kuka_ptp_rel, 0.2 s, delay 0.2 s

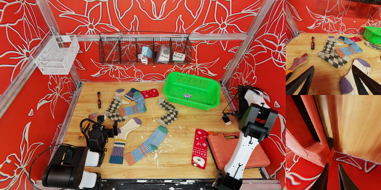R joints -25 132 112 -88 23 -110, 311 -528 60, -42 -23 -88, 91 -10 -41, 21. L joints -4 81 5 61 2 -3, 331 275 90, 96 -10 -25, -9 -99 7, 92. Camera -133 65 875, 65 1 -76, 0 -100 -1

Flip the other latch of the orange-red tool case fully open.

R: PTP_REL {A1 -0.59, A2 -0.97, A3 -1.87, A4 1.20, A5 -0.19, A6 -0.01}
R: GRIP(20.0)
